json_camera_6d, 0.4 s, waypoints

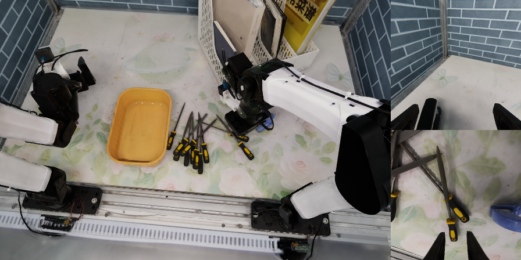R 133 -2 709, 0 41 91, 85 -49 21, 27. L -379 -187 728, -29 -80 53, 95 -28 10, 93. Camera 710, 0 -43 -90
{"right": {"position": [0.133, -0.002, 0.709], "rotation": [-0.532, -0.772, 0.348, 0.847, -0.487, 0.215], "gripper": 0.027}, "left": {"position": [-0.379, -0.187, 0.728], "rotation": [-0.074, -0.535, -0.842, 0.954, -0.284, 0.097], "gripper": 0.093}}

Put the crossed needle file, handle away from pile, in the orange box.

{"right": {"position": [0.134, 0.012, 0.718], "rotation": [-0.551, -0.745, 0.376, 0.835, -0.495, 0.241], "gripper": 0.027}, "left": {"position": [-0.379, -0.187, 0.728], "rotation": [-0.074, -0.535, -0.842, 0.954, -0.284, 0.097], "gripper": 0.093}}
